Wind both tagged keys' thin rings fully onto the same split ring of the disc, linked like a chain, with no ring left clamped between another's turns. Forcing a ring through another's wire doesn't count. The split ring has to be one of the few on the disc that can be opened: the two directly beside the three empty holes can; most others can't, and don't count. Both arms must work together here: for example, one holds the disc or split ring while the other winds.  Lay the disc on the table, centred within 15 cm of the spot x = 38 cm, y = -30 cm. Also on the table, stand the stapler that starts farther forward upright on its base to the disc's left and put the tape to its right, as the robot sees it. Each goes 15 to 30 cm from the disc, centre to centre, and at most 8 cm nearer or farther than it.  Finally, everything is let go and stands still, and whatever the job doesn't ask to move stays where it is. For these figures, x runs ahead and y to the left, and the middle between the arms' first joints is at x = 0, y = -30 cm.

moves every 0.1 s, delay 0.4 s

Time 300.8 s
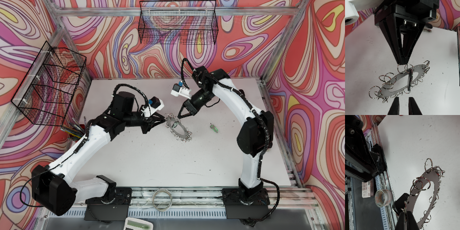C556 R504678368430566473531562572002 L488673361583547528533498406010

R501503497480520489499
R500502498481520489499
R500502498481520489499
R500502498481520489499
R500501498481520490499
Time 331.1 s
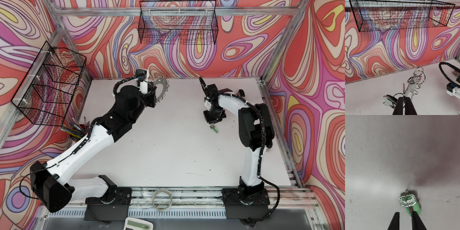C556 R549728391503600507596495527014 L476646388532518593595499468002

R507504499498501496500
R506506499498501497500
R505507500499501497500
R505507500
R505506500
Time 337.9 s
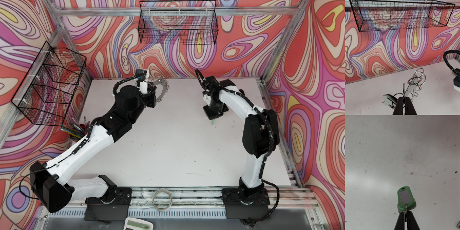C556 R548706386506599513592490537002 L476646387531518593595499468001

R464465502518479518498
R464465501519479517498
R464465501519479517498
R464464502520479517498
R464462502521478517498
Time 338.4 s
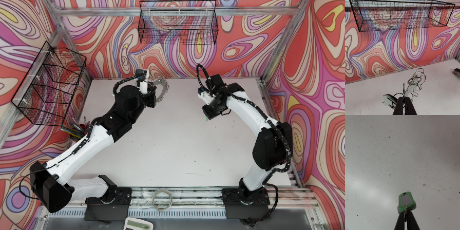C556 R540696383484595527583498555002 L476646387531518593595499468001

R464461502522478517498
R464459502523478516498
R463458501524478516498
R464458501524478516498
R464457500525478515498
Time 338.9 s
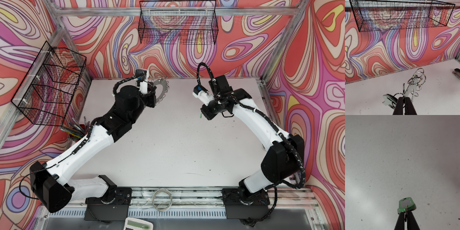C556 R532687382463585539569497572002 L476646387531518593595499468001

R465456500525478515498
R465454499526478515498
R466453499527479515498
R467452498528479514498
R467452497528479514498
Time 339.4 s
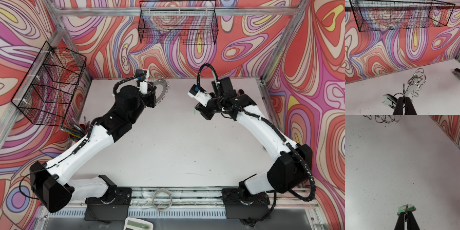C556 R523677381444570545552487584002 L476646387531518593595499468001

R468451496529479514498
R468451494529479514498
R469450493529479514498
R470449492530480513498
R470449492531480513498
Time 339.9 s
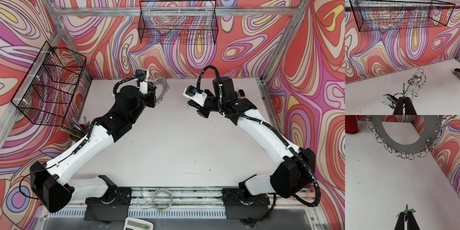C556 R514667380428552546536470589002 L476646387531518593595499468001

R470451492531480513498
R463456497528482512498
R458462502525484510498
R463470504519488508498
R468468507516491508498
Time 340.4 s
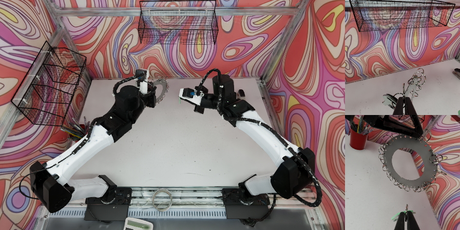C556 R505656379415532542522448583002 L476646387531518593595499468001

R472467507514493509498
R472468508513494508498
R478474504510495507498
R482478504508496507498
R484478505508497506498
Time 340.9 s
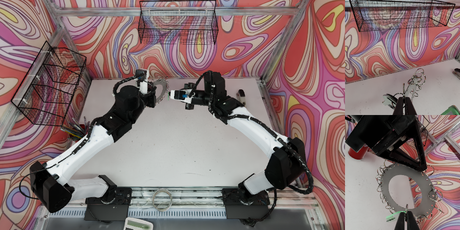C556 R494651381409522535513435575002 L476646387531518593595499468001

R483478506507498506498
R483478506507498506498
R485479505507498506498
R485480506507498506498
R485480506506498506498
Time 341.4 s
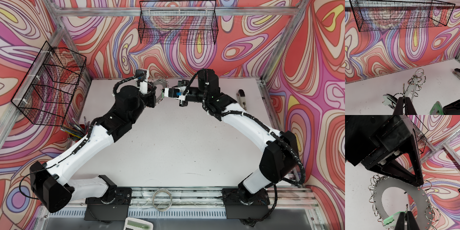C556 R488650383407519532512432573002 L476646387531518593595499468001

R487480505506498506498
R490479504506499506498
R492479502506499506498
R492479502506499506498
R492479501506498506498
